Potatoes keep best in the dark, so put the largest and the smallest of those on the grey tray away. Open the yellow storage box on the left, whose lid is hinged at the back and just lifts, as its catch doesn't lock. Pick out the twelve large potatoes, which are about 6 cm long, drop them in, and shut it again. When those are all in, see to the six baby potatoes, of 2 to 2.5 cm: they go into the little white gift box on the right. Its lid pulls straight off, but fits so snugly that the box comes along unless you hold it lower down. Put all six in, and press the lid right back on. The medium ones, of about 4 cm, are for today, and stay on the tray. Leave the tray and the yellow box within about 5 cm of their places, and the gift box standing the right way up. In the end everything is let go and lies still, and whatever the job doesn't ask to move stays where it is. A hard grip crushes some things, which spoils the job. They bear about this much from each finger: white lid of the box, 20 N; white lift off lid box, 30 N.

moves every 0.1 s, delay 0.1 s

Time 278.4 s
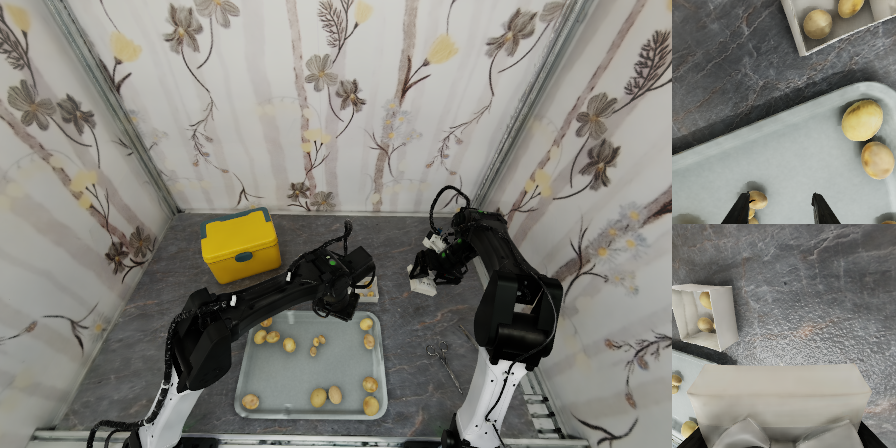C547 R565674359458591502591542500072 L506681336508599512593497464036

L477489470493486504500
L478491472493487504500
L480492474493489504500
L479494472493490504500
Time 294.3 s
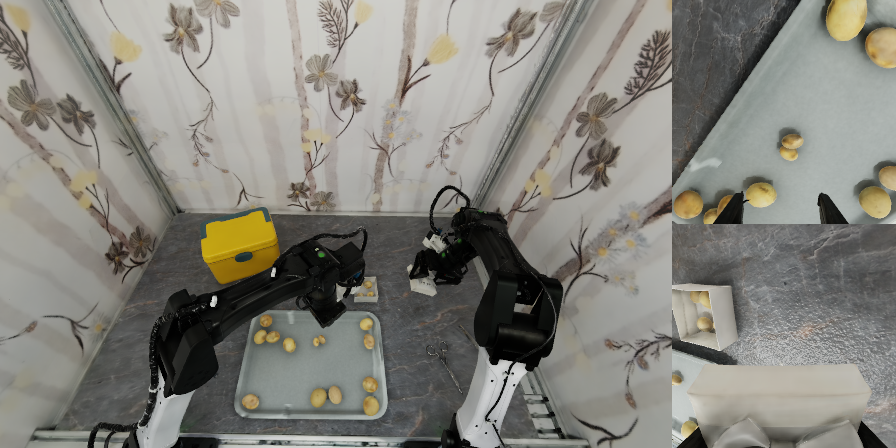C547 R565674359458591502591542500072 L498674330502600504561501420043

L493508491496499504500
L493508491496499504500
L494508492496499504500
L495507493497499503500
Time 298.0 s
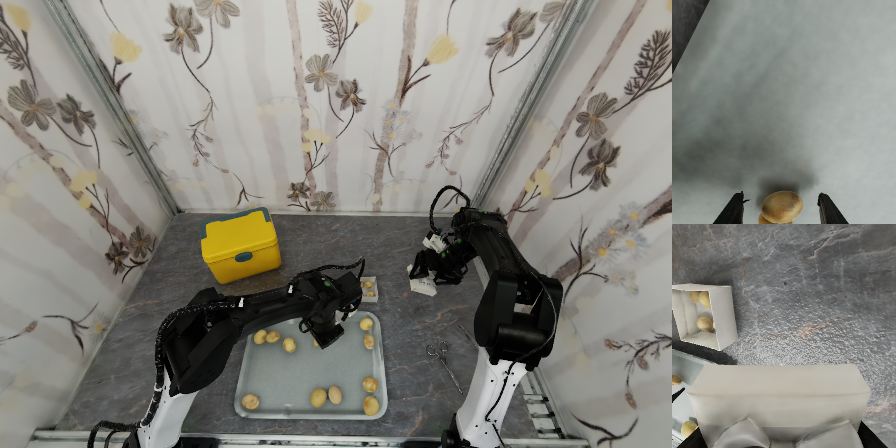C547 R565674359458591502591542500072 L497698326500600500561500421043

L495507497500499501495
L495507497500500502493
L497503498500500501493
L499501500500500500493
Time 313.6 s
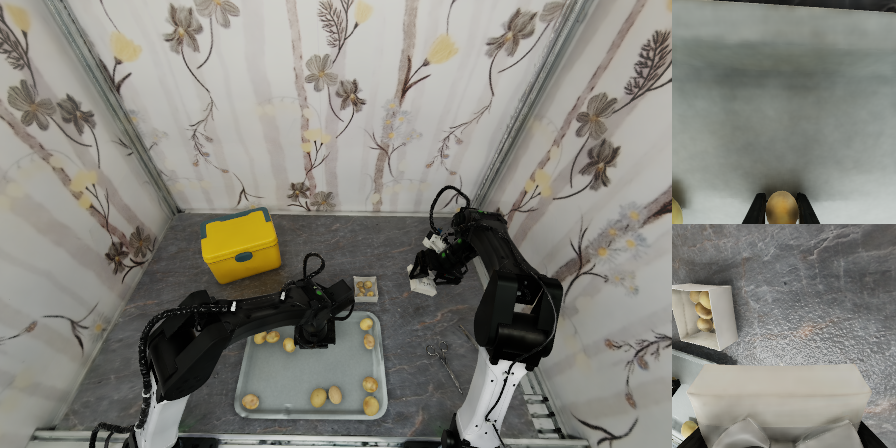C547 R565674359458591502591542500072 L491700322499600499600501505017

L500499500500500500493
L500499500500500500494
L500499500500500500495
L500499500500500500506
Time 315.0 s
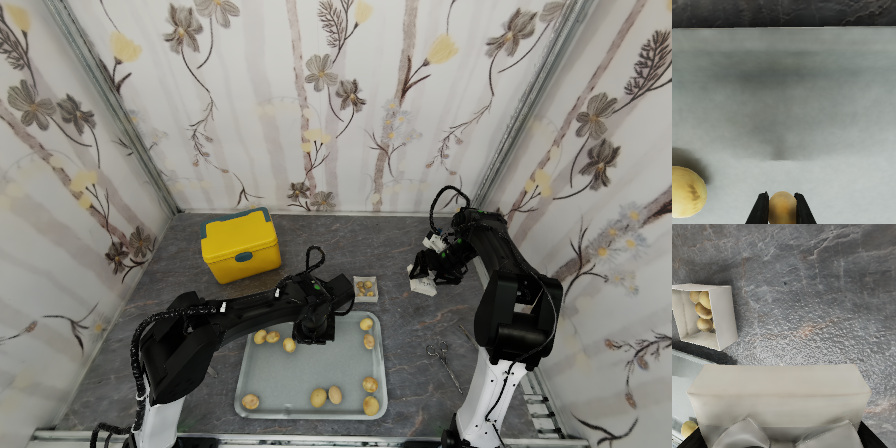C547 R565674359458591502591542500072 L493689325501600505600499494015

L527475535514521494500
L529488536513522495500
L531498539513522495500
L532501542513522495500
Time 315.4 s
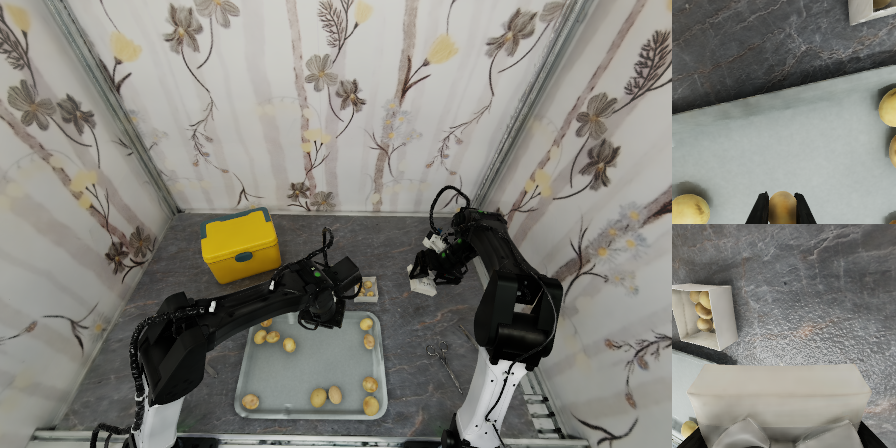C547 R565674359458591502591542500072 L500683333508598515597496475015

L534499543514522494500
L538495544515522493500
L540493543516522492500
L541494542516522492500
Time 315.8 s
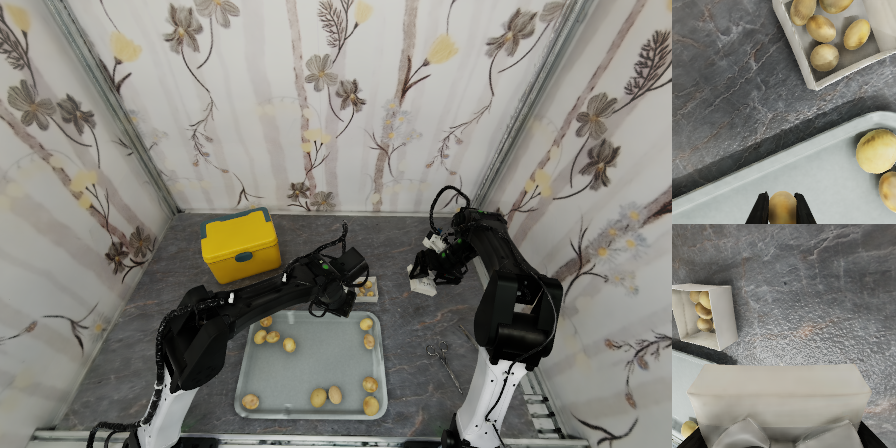C547 R565674359458591502591542500072 L508685344516596523590496456015

L542495540515522492500
L543495539515521492500
L534494528511516492500
L532495524510515492500
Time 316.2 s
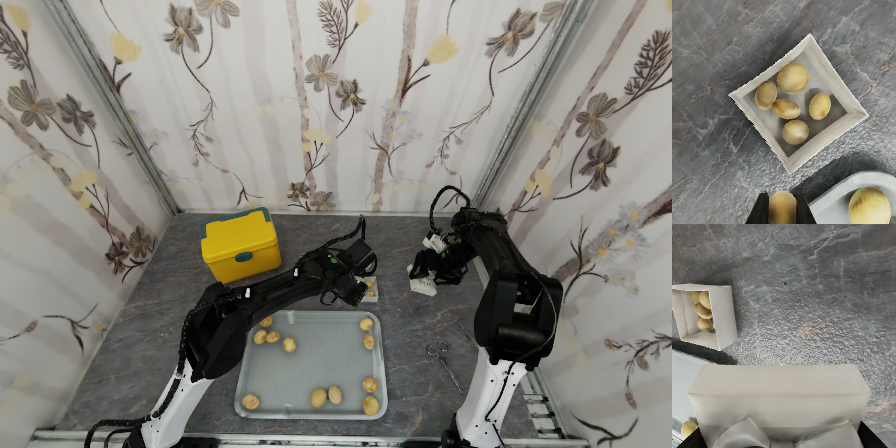C547 R565674359458591502591542500072 L519686356526592531578499437015

L531495521509515492500
L533495523509514492500
L528495518508512492500
L523498513505508493500
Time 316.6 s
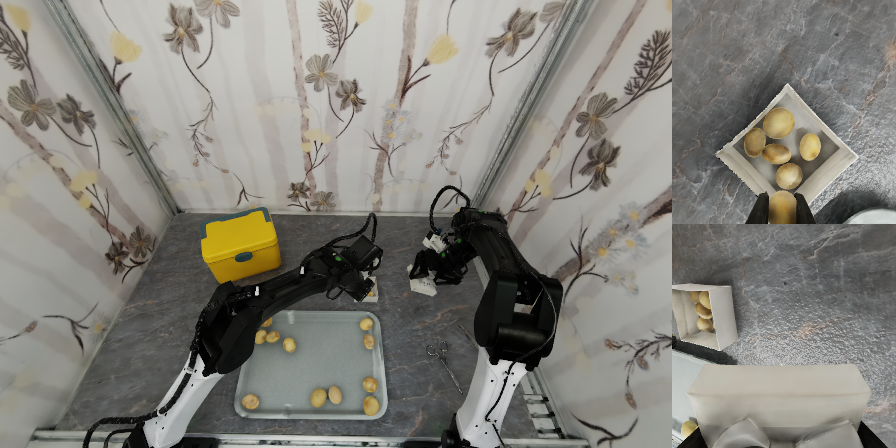C547 R565674359458591502591542500072 L524687361531589533571501430015

L520500510504505494500
L519501509503504494500
L518502508503503494500
L518501508503503494500
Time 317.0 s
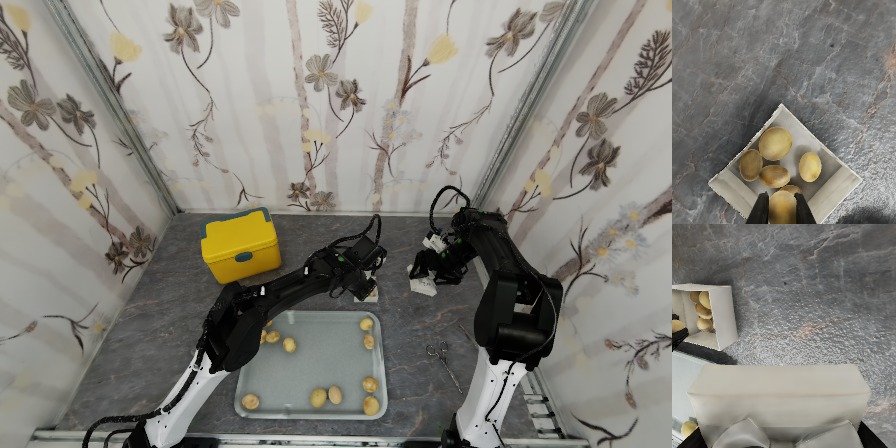C547 R565674359458591502591542500072 L526690362532589533568502427015

L519499508503502493500
L519499508503502493500
L517497507503502494500
L516495506502502494500
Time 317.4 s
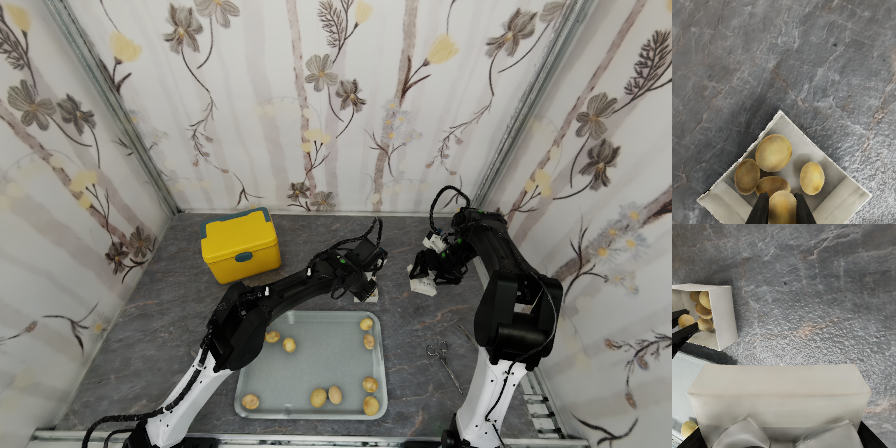C547 R565674359458591502591542500072 L527692363533588533568503427015

L516493505502502494500
L515493504502502494500
L513494503502502494500
L512495502502502495500
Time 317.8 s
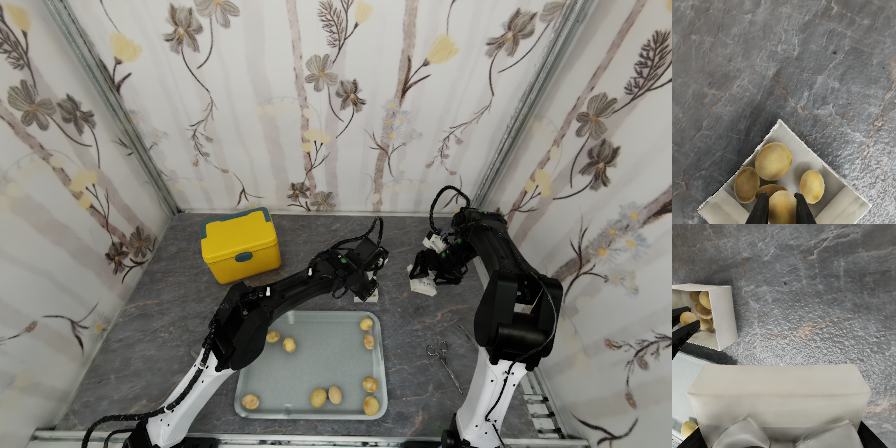C547 R565674359458591502591542500072 L528692364534588534568502427015

L511496502501502495500
L508497502501502496500
L506498501
L504498501501501499514
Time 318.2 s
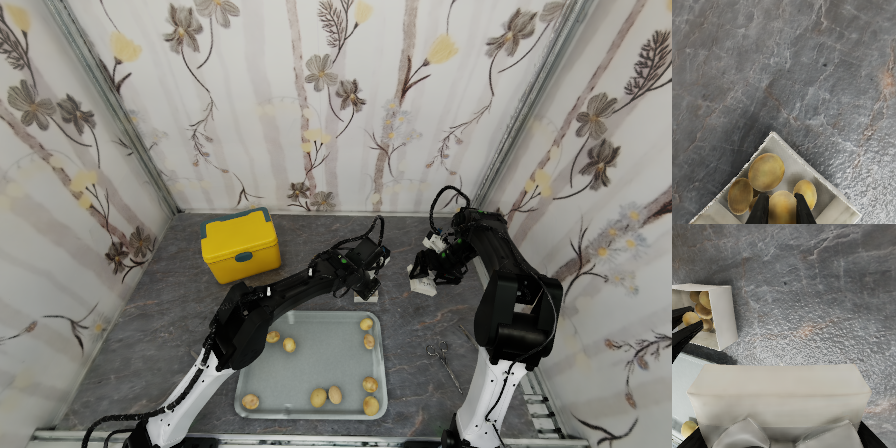C547 R565674359458591502591542500072 L531691365538586534567500426015

L501499500501500500508
hold
hold
L498500500
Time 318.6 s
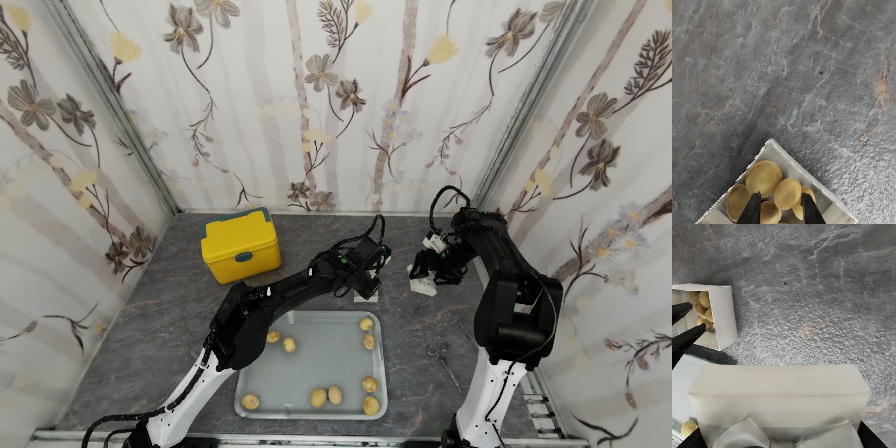C547 R565674359458591502591542500072 L531691365539585535567500425023

hold
hold
hold
hold
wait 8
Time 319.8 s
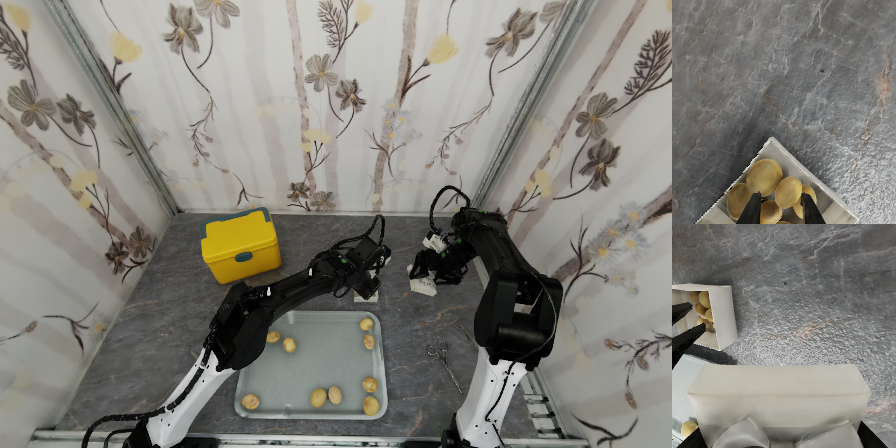C547 R565674359458591502591542500072 L531691365538586534567500426023

hold
L499487499501501499500
L497474498501502497500
L488466490502503496500
L481459482504504495500
L474458479505504493500
L477458483508504489500
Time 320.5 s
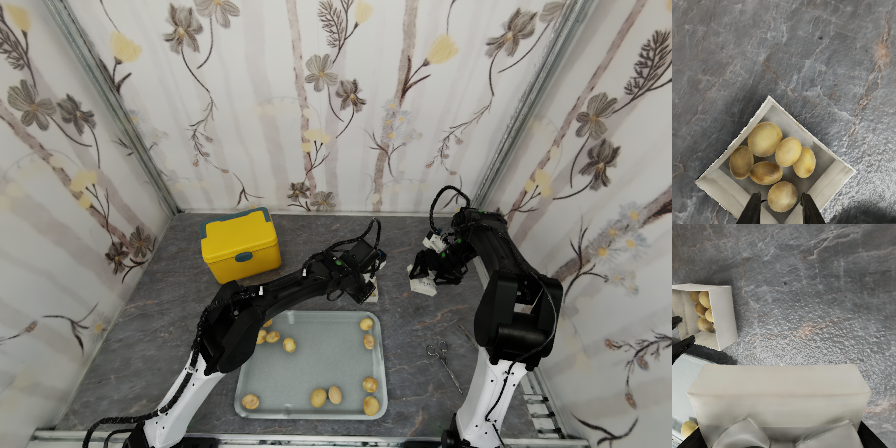C547 R565674359458591502591542500072 L525689359536588532565501424023

R490500497501500498500 L477465485508504488500
R480499495503501496500 L477472484508504489500
R470497492505501493500 L479474483508505489500
R465490494508502491500 L479473482508505489500
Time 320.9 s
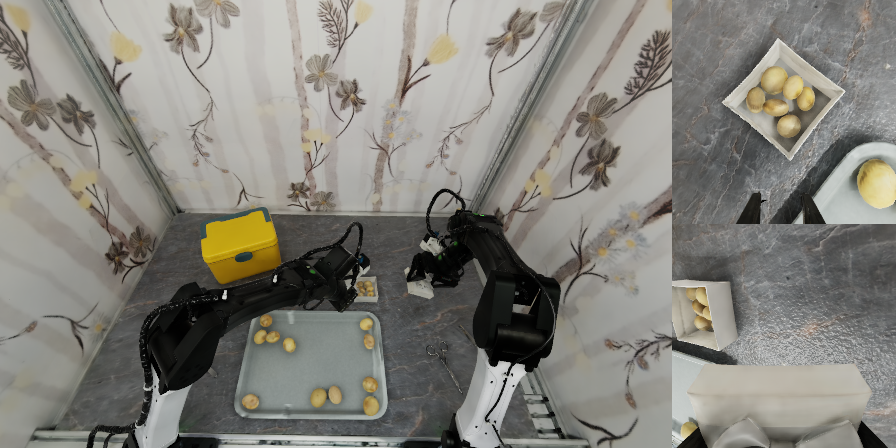C547 R561676357459591501591541500072 L513684352540585534564501423023

R466486498510503490500 L479471482508505489500
R469488500511505490500 L479471483508505489500
R470491499510505489500 L478473482508505489500
R471493498509506489500 L478476481507505490500
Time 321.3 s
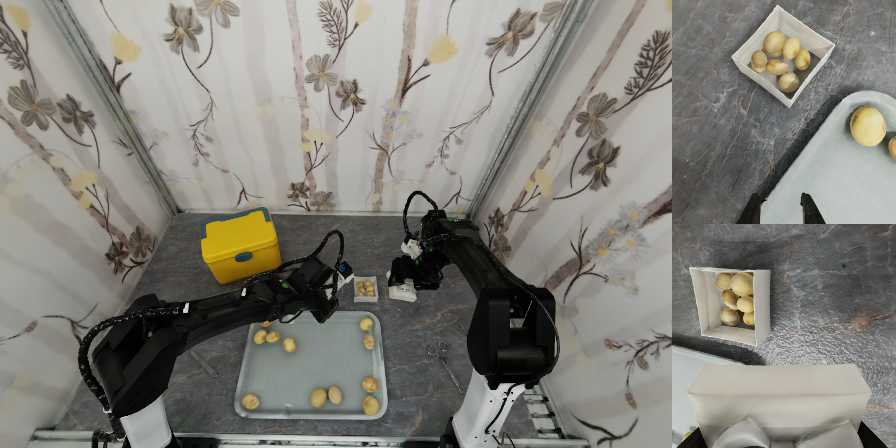C547 R548674353467594505594533504072 L503680344545581536561501421023

R482493503508506492500 L487480488506505491500
R485493504508506493500 L490480490506505492500
R488494504508506493500 L491482490505504492500
R487494502508505493500 L488484487504504493500
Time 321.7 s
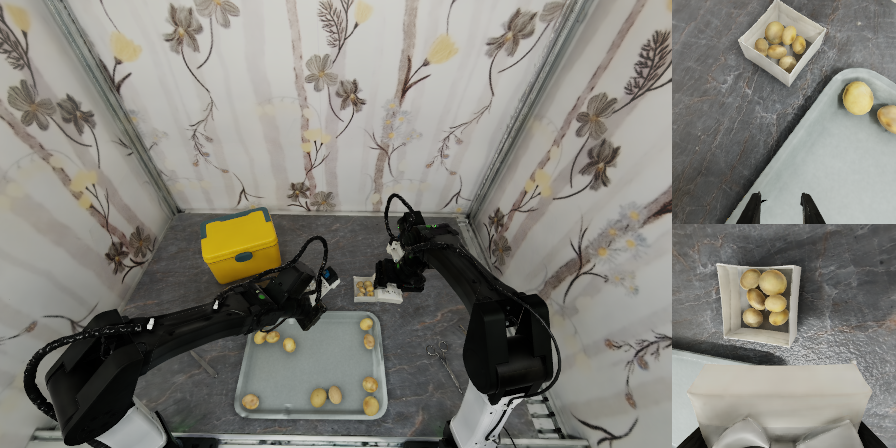C547 R539673351474596509597525504072 L496678339550578538559501420023

R487492501507504495500 L492484490504504493500
R491492503507504496500 L495484493504503493500
R494492504507504496500 L496487494504503494500
R494493503506503496500 L496488493503503494500
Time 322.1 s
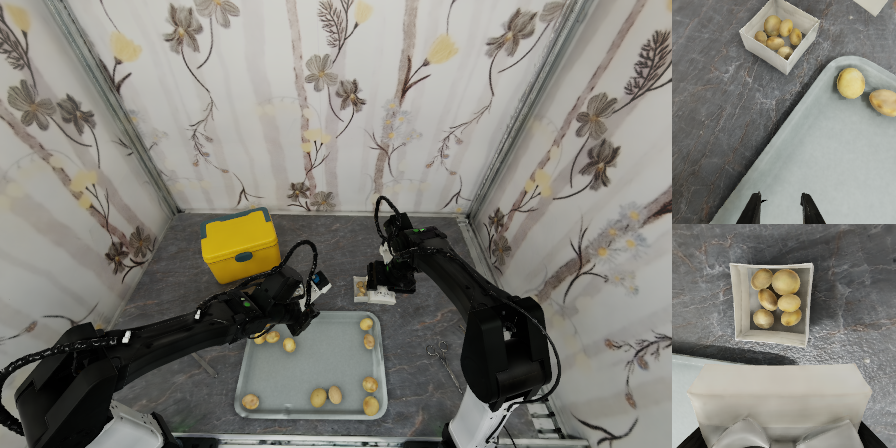C547 R534673350479597512598521503072 L491676336552576538558501419023

R494493503506503497500 L496488494503503495500
R494492503506503497500 L497487495503503494500
R495492504506503497500 L497488495503503495500
R494492503506502497500 L496488494503503495500
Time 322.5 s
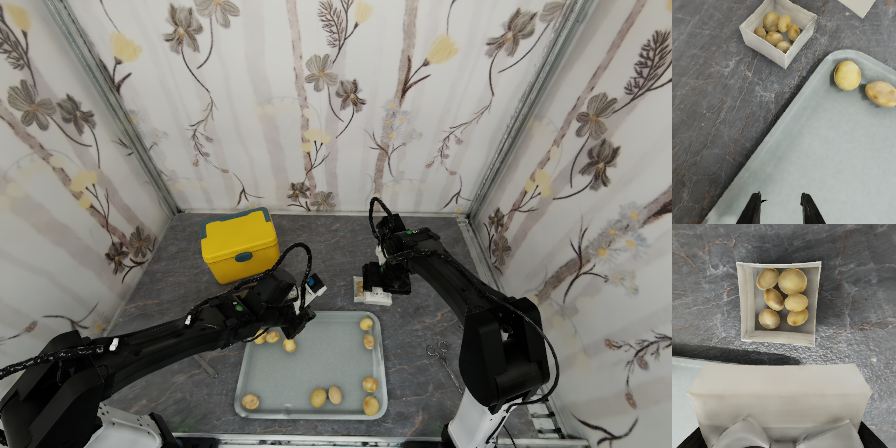C547 R532673349481597513598518503072 L489676334553575538558501418023

R497492504506502498500 L499489496503503495500
R499492505506502498500 L501490497503502495500
R501491506506502499500 L503490499502502495500
R501491506506502499500 L503491499502502496500
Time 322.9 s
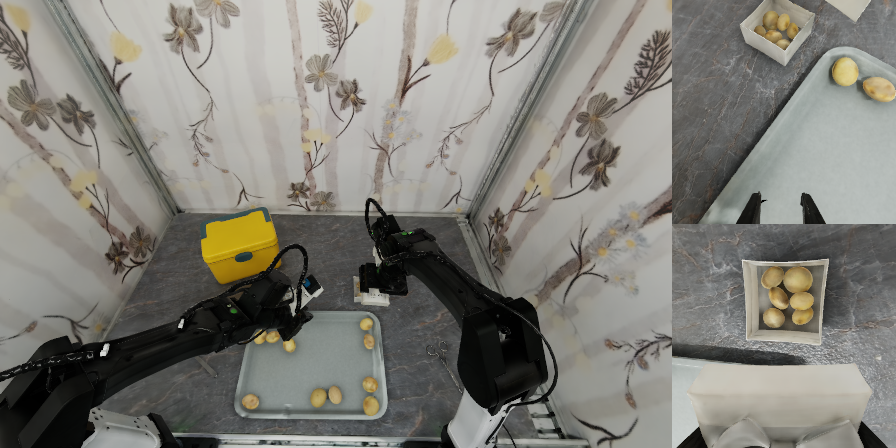C547 R530673349483598514599517502072 L487675333554575538557501418023

R501492505506502499500 L503490499502502496500
R501492505506502499500 L503490499502502496500
R500493504504501500500 L503491499502501496500
R500496503 L502494500502501497500
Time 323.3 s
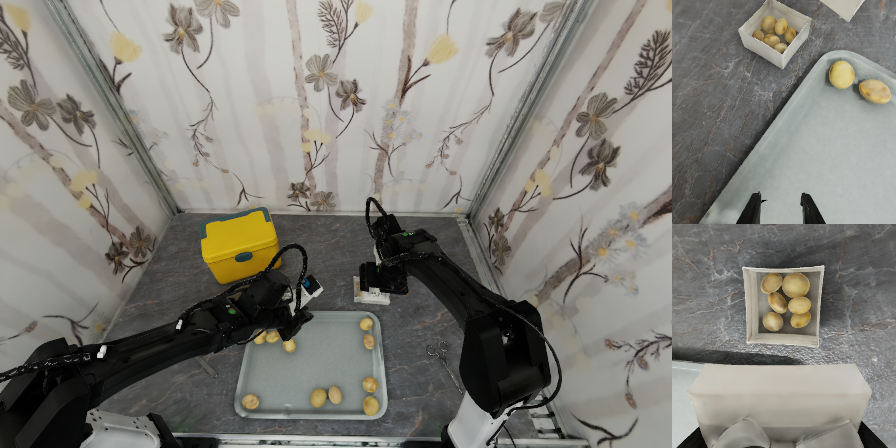C547 R531672350484597518599516502072 L488674333556573538556500417023

R500500502 L501498500
hold
hold
hold
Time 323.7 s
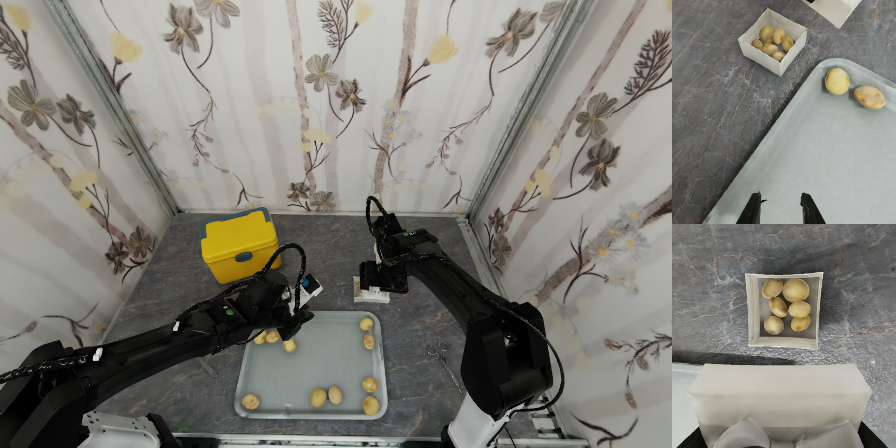C547 R531671350484597519599516502072 L488672333558572539556500417023

hold
R500507508
R499514515
R498523523501500500500
R497529527
R499523523
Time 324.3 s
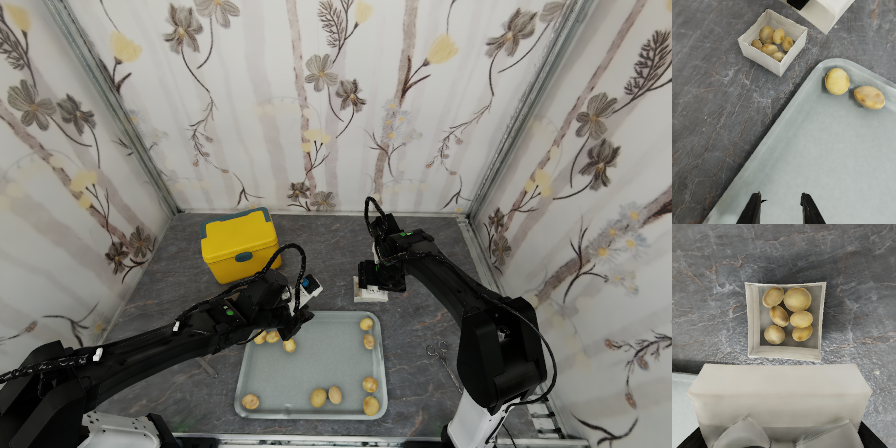C547 R530676354484597519599516501072 L488672333558572539556500417023

R499520520501499501500
R499516518
R498514516
R498516512
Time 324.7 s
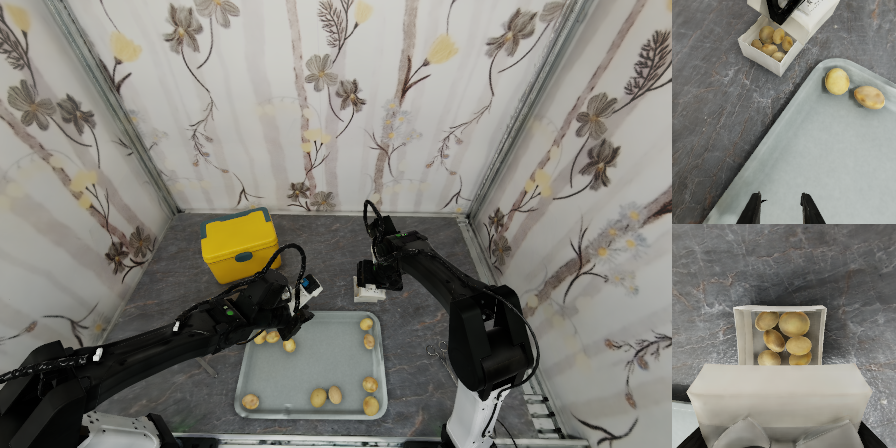C547 R530681358484597520599516501072 L488672333558572539556500417023

R498516510
R498515509
R499514506
R500516504499498501500
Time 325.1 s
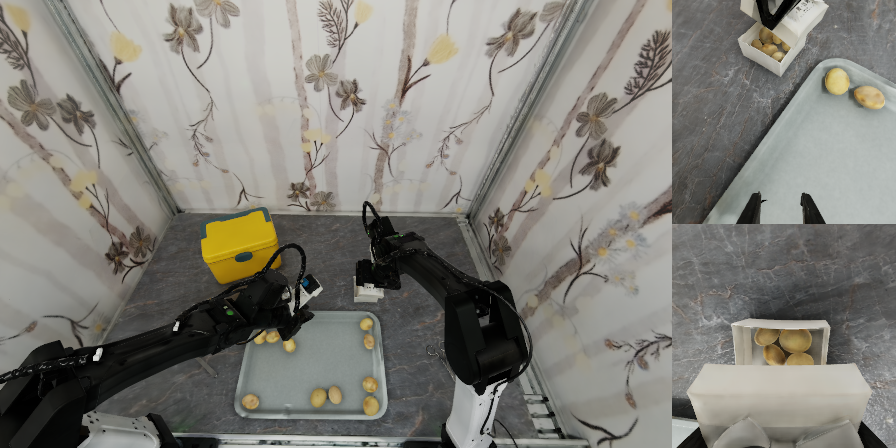C547 R529682360484596522599516501072 L488672333558572539556500417023

R500517503
R500520502
R501522500
R501520499497499500500
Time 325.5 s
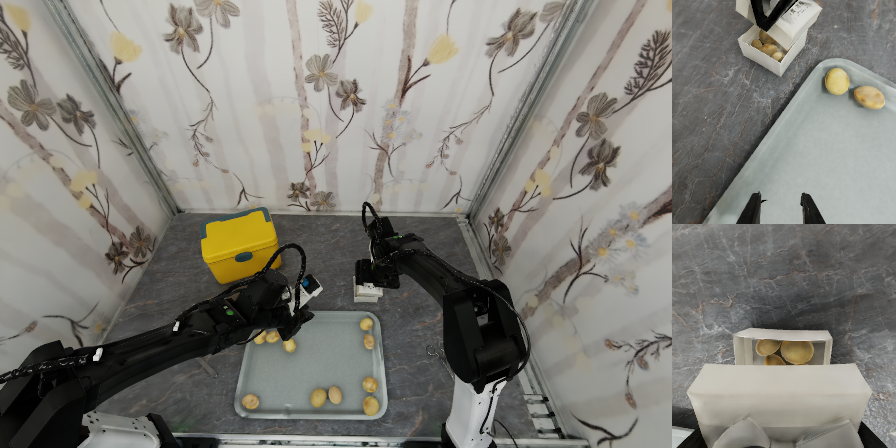C547 R529684361483596524599517502072 L488672333558572539556500417023

R501517498497499500500
R501514498497499500500
R501513498497499500500
R501514497497499500500
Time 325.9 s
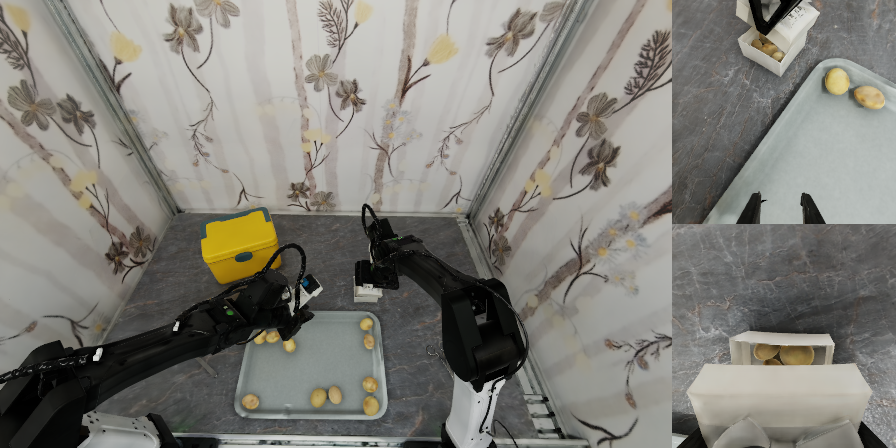C547 R529685362483596524599517502072 L488672333558572539556500417023

R502512497497499500500
R501508497
R500502499
hold
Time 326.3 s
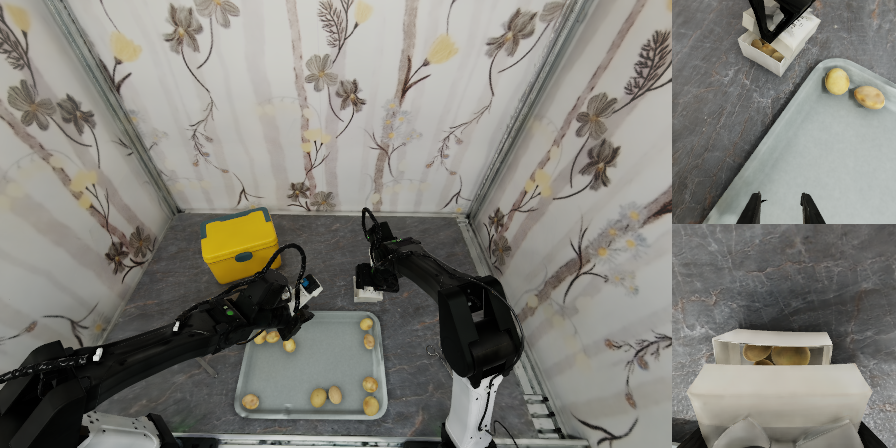C547 R529688361483596521599516502072 L488672333558572539556500417023

hold
hold
hold
hold
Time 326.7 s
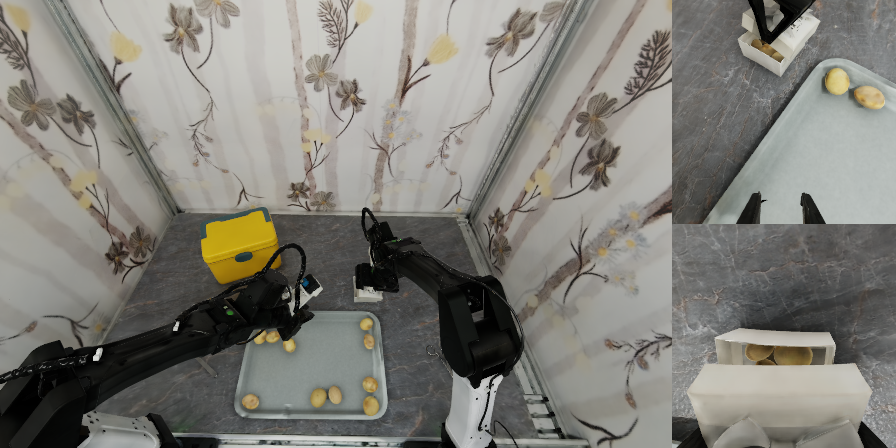C547 R529688361483596521598517503072 L488672333558572539556500417023

R498500501
R497500503
R495500505
R494500506
R493498508500500499500
R493495509
R493495508500501499500
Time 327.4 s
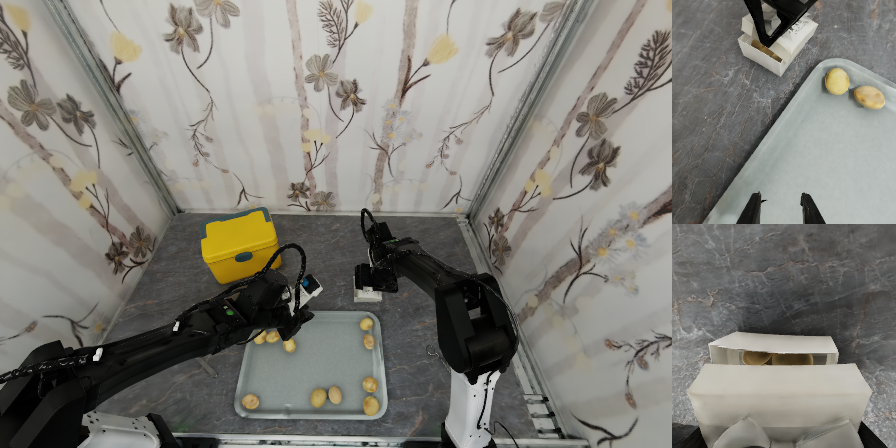C547 R529690362483596520599517502072 L488672333558572539556500417023

R493497505498501498500
R494498504497501497500
R494498504497501496500
R496498503497501495500
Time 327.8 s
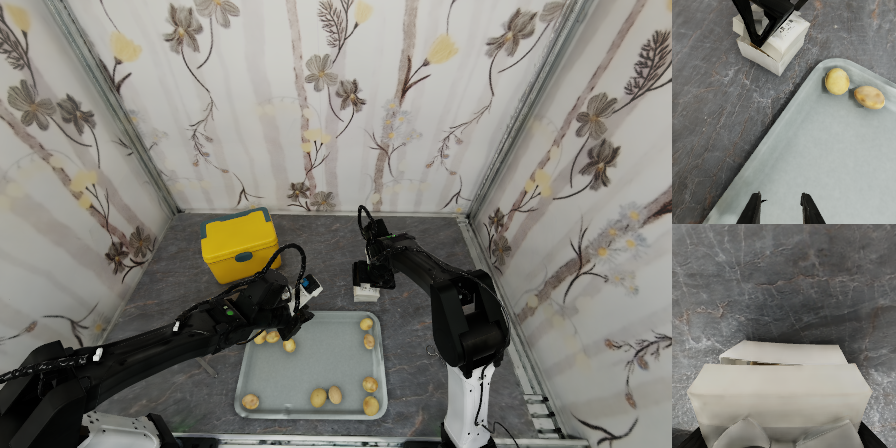C547 R527690364483597518599516503072 L488672333558572539556500417023

R496498502496501494500
R497499502496501493500
R498499501495501493500
R500500500495502492500
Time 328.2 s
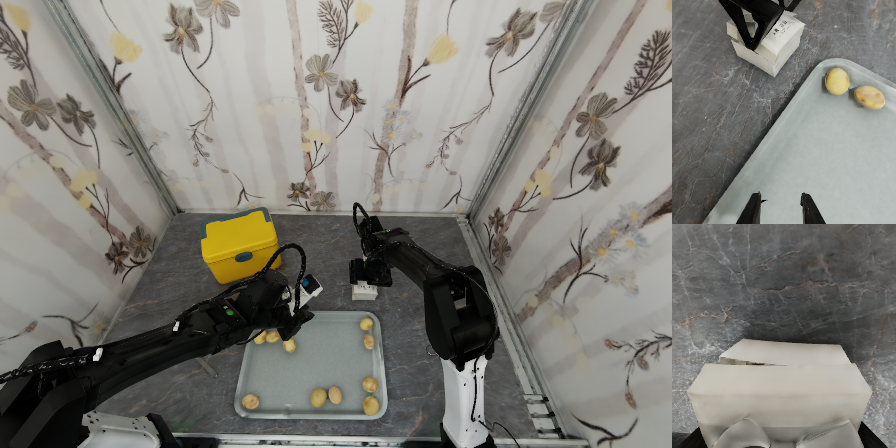C547 R526690365486598515599513503072 L488672333558572539556500417023

R500500500495502492500
R500501499494502492500
R500501499494501492500
R501501498494501492500
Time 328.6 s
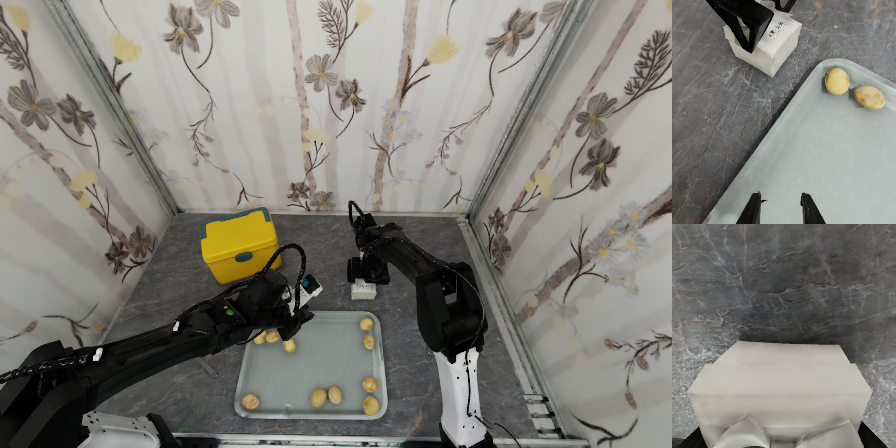C547 R525691366492599509600508502072 L488672333558572539556500417023

R502502497494501491500
R502502496495502491500
R502502496495502491500
R503500496496502493500
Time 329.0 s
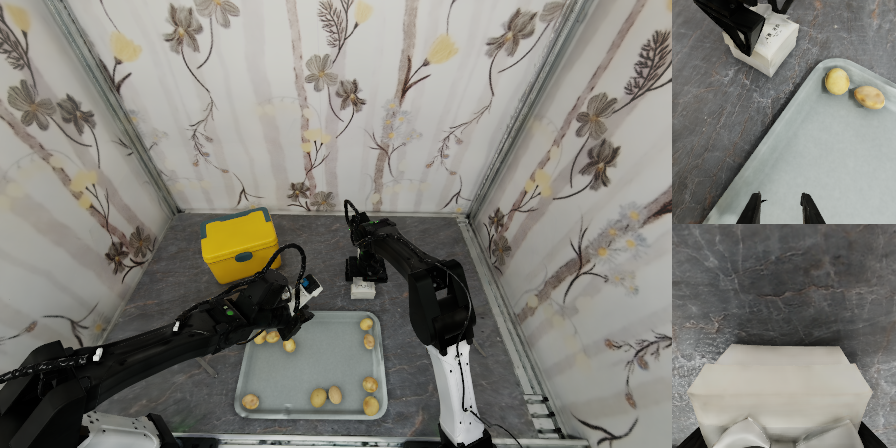C547 R524692366496600505600504502072 L488672333558572539556500417023

R503499497498501495500
R503498497499501496500
R503498497499501496500
R503498497499501496500
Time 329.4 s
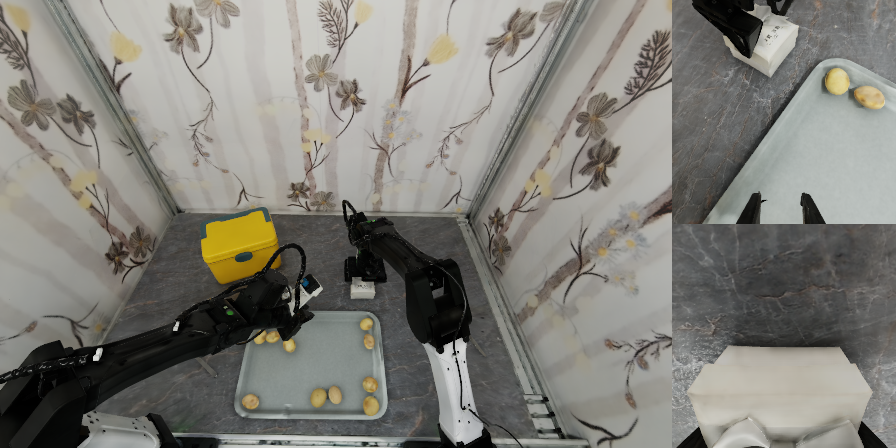C547 R524693366498600503600502502072 L488672333558572539556500417023

R502498498499501496500
R501499499
hold
hold
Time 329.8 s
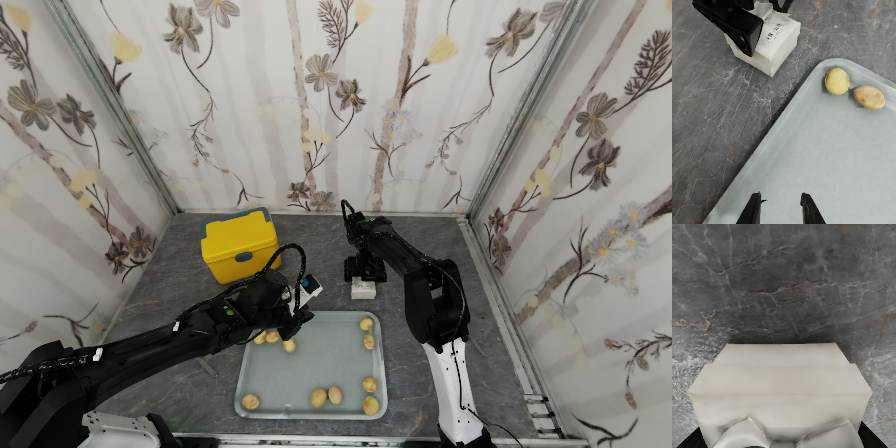C547 R525692366501600503600499501072 L488672333558572539556500417023

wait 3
R500503501
R499506501
R499508501
R499510501
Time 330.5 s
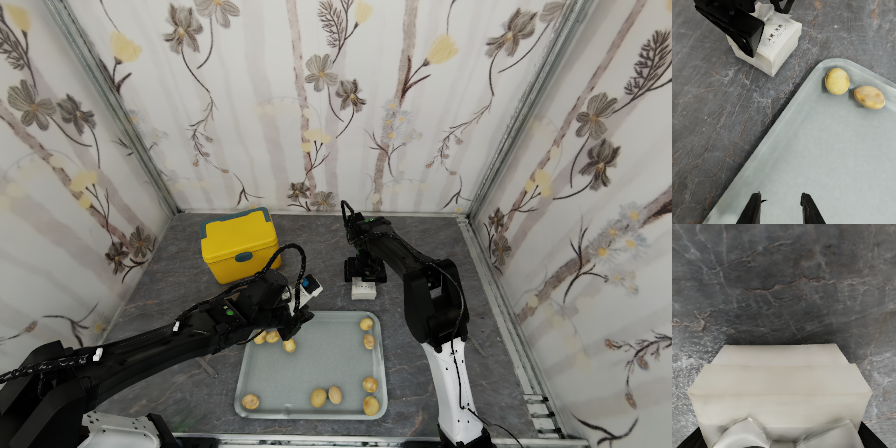C547 R525692366502600502600498501072 L488672333558572539556500417023

R500512500
R500514499
R500513499
R500510499
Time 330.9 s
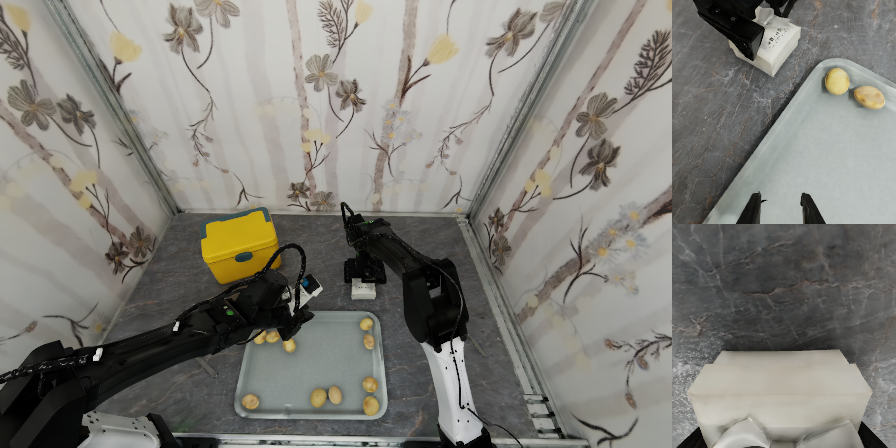C547 R525694366502600502600498501072 L488673333558572539556500417023

R500508499
R500508498
R500509498
R500508498
R500508498
R500508498
R500504499500500501520
R500499500500500501520
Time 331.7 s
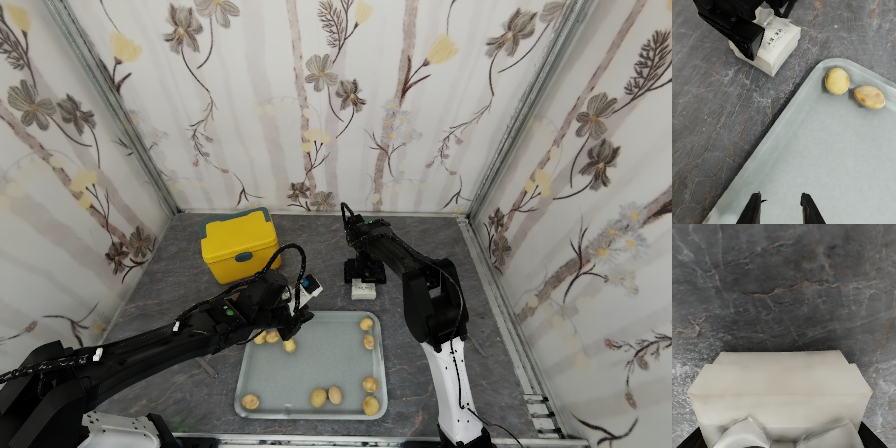C547 R525695366502600503600498501079 L488673333558572539556500417023

R500498500500500501512
R500498501
R500498501
R500497501
R500488501
R500478501
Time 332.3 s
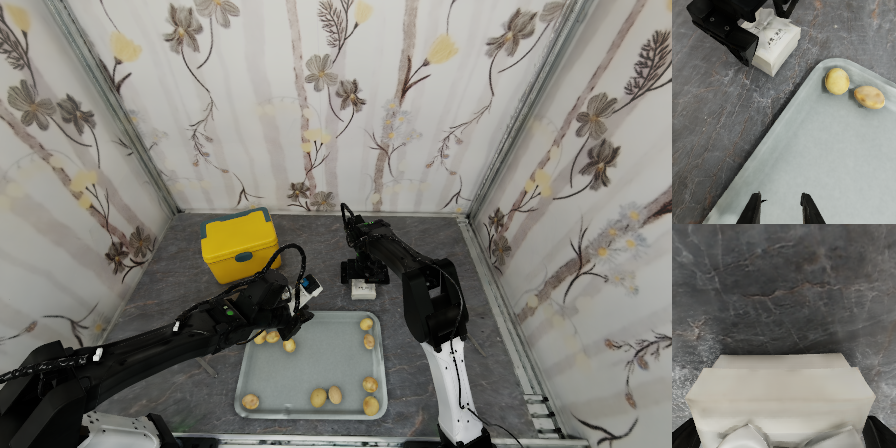C547 R525695366502600503600498501091 L488673333558572539556500417023

R503462497
R507451491
R515447478
R520441468
